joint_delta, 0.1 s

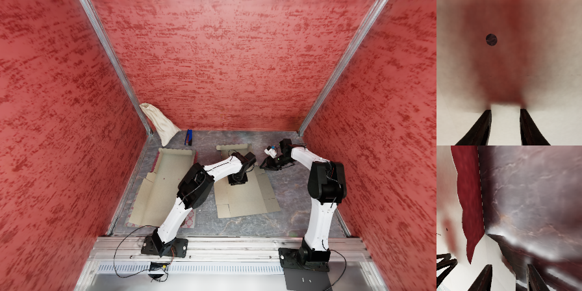R joints 3 129 95 -50 -36 -3, 438 -185 23, 5 58 -81, 15 -81 -57, 35. L joints -45 132 107 -62 -1 -56, 326 -16 16, 3 -3 -100, 19 -98 4, 30. Camera -43 67 800, 63 4 -77, 8 -100 1

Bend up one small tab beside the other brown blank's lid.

R526473465522509532501 L501526477528504501501
